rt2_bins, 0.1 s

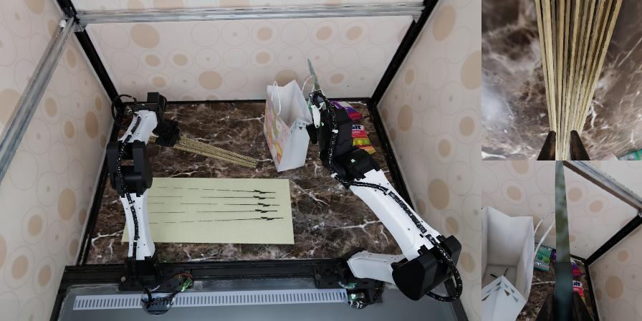R 382 -220 355, 95 -14 -28, 0 -89 46, 17. L 507 272 57, 23 -25 -94, 91 -29 30, 12. Camera -172 27 985, 53 -1 -85, -1 -100 0

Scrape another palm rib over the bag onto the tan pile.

0 128 128 128 128 128 128 255 104 125 127 131 139 136 201
